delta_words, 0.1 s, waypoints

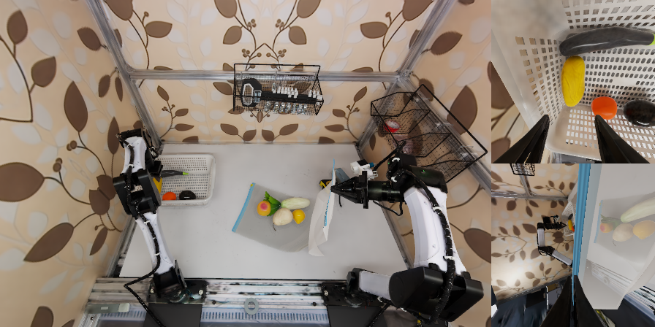R 277 565 358, -86 41 31, 38 91 -16, 3. L -420 775 544, -13 99 -6, 99 13 2, 63. Camera 889, 0 78 63, 100 0 0

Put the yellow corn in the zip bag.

R right 0 tipaway 0 close 3 L right 2 down 10 tipaway 9 cw 3 tipleft 1 close 1
